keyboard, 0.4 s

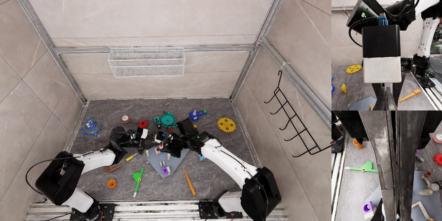R -20 712 343, -76 65 8, 11 0 99, 17. L -38 657 346, 100 -4 -8, -8 6 -100, 0. Camera 896, -1 77 64, 100 1 0

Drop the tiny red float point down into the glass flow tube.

R> r2 j1 x14 L> r7
